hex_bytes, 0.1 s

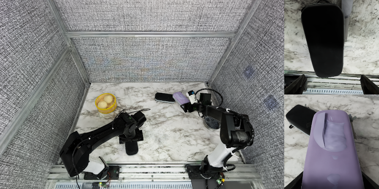R 338 809 564, -37 67 64, 90 11 41, 83. L -62 788 281, 4 100 -2, 99 -4 14, 90. Camera 887, 0 77 64, 100 0 0

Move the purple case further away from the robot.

8008077FD800800800373800800800800800800069
